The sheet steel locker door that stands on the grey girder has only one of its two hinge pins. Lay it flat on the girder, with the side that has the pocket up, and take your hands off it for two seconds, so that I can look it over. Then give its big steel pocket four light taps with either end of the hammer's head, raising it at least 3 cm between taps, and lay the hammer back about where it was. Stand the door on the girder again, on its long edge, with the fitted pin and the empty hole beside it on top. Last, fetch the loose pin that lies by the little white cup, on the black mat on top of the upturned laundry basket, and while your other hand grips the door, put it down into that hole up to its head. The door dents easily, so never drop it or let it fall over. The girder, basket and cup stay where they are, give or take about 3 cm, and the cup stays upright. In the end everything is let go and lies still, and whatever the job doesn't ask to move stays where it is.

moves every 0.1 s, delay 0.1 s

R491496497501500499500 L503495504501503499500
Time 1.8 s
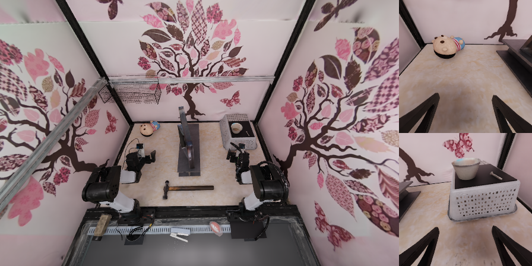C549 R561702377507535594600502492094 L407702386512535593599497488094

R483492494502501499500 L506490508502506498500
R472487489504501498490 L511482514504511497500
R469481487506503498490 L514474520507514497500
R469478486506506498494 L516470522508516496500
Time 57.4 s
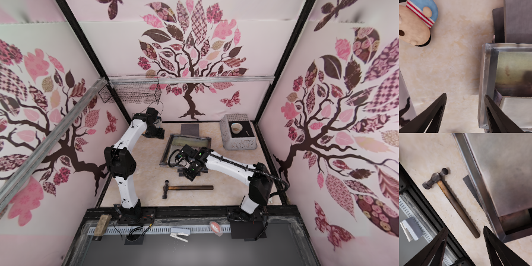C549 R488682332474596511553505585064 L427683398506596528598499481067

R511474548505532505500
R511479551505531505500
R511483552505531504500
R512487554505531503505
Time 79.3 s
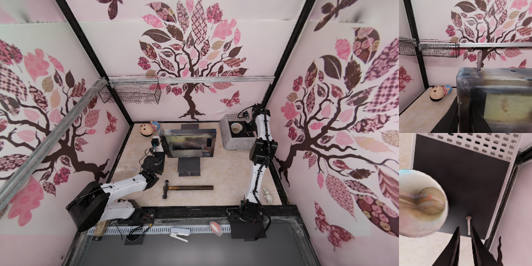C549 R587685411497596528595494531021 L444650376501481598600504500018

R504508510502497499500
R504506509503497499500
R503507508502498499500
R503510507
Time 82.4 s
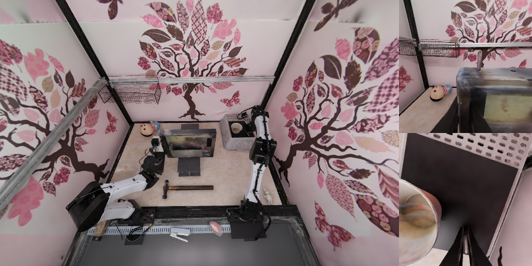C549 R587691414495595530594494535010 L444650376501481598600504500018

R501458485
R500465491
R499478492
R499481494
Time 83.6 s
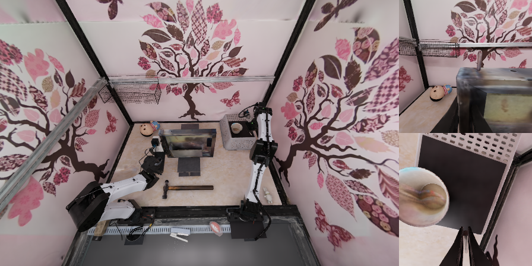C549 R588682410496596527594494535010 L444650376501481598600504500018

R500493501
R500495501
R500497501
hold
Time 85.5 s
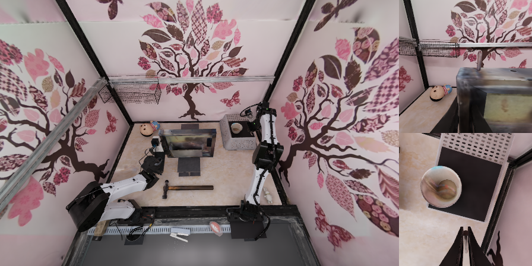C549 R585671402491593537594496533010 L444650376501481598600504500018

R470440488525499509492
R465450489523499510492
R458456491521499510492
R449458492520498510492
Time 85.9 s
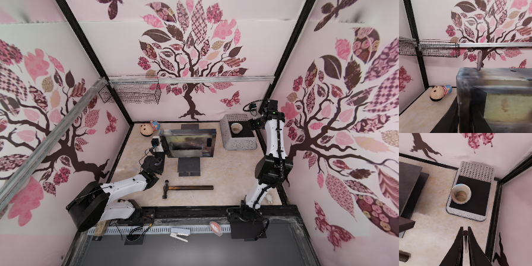C549 R577652393485580559595495531010 L444650376501481598600504500018

R443456493520498509492
R443456494520499509492
R445457493519501509492
R449457494519503509492
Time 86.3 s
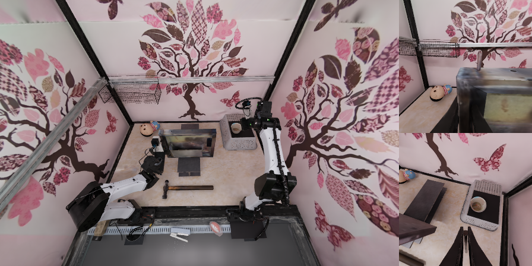C549 R561641388477567570594497534010 L444650376501481598600504500018

R451458494519504508492
R452457495519505508492
R458463497517506508492
R465468500516507507492
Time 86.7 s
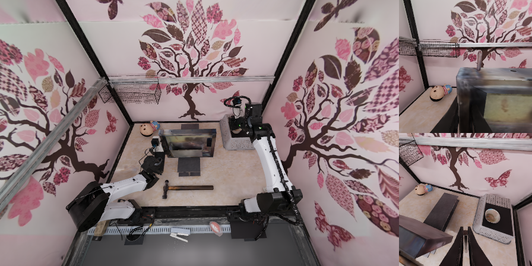C549 R539628382468550580593498537010 L444650376501481598600504500018

R471474501514507506492
R470479502514507506492
R467480501515507506492
R468481500515507507492
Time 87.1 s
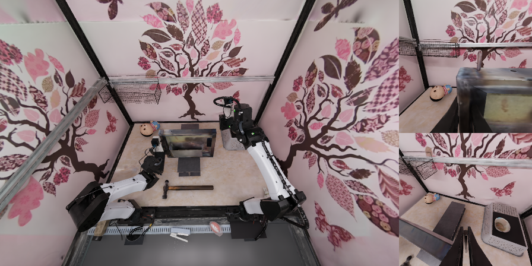C549 R525622379466539585593499537010 L444650376501481598600504500018

R467482500516507507492
R467484501517507508492
R467485500517507508492
R466487500517507508492
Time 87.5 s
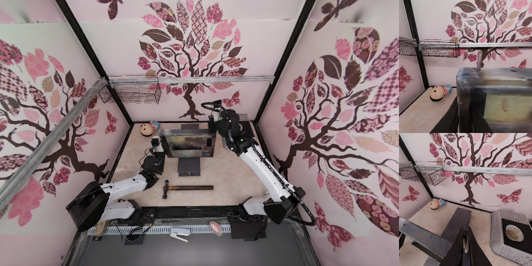C549 R511621376464528589592498538010 L444650376501481598600504500018

R466487500517508509492
R464490500517507509492
R462494501516507509492
R461497502515507508492
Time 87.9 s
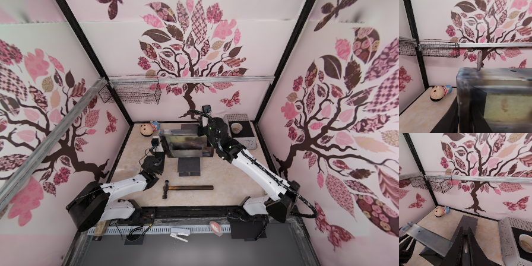C549 R500620373463516591592498538010 L444650376501481598600504500018

R461498501515507508492
R461497499515507508492
R462498498515507508492
R463498497515506508492
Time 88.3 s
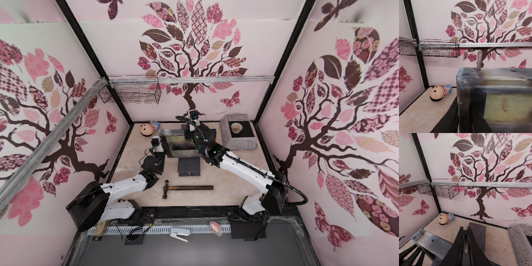C549 R485622372462503593593499538010 L444650376501481598600504500018

R466501498513506507492
R471503499510506506492
R476503500508506505492
R484500501506505504492
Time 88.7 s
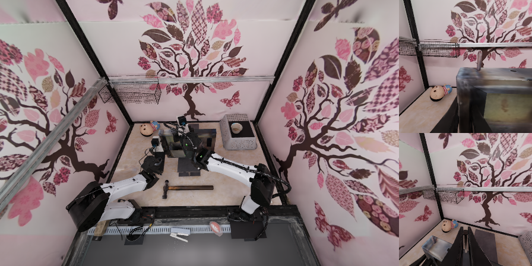C549 R470625371463491593593499537010 L444650376501481598600504500018

R487497501505504504492
R489495501504504504492
R489497501503504504492
R488502501502503502492
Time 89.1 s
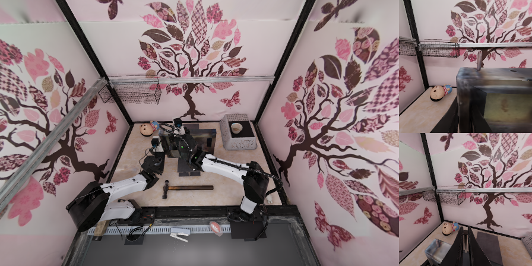C549 R466625372465488593594500535010 L444650376501481598600504500018

R489504501502503501492
R489504501502503501492
R489504501502503501492
R489504501502503501492
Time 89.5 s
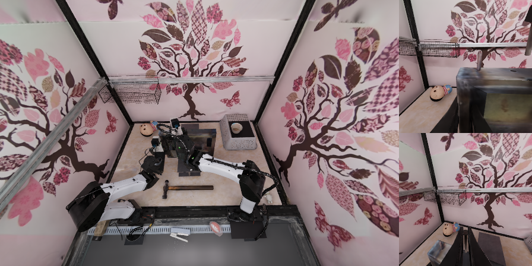C549 R464626372465487593594500535010 L444650376501481598600504500018

R492503501501503501492
R495502501501502501492
R496501500501502501492
R497501500
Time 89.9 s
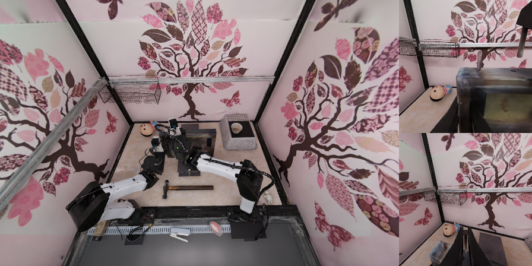C549 R462627372466487593594500535010 L444650376501481598600504500018

R497501500
R497501500
R497502500
R497502500
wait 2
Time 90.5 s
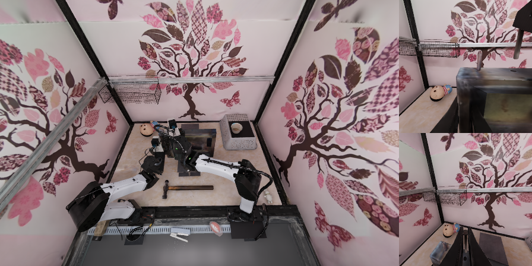C549 R461627372467486593594500533010 L444650376501481598600504500018

R501498500
hold
hold
hold
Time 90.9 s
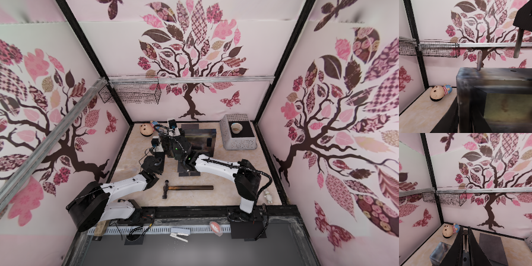C549 R461627372468485593594500533010 L444650376501481598600504500018

R500503500
R499506500499500499492
R499507500
R499510501
R499512501499500497492
R499512500
R499512500499500497492
R499513501498500497492
R499513501498500497492
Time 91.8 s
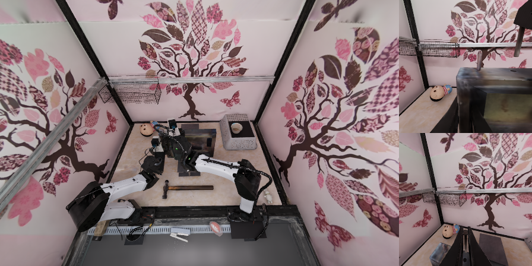C549 R461627372468485593595500533010 L444650376501481598600504500018

R499513501498500497492
R499513501498500497492
R499512501
R499509500
R499506500
R499504500
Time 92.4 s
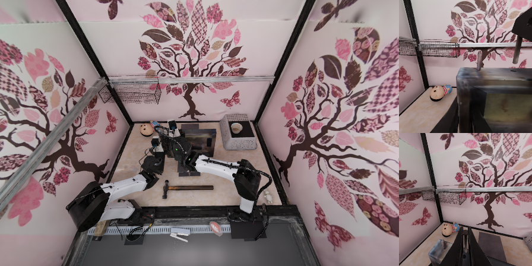C549 R461629372468486594595499533010 L444650376501481598600504500018

R499503500
R499502500
hold
hold
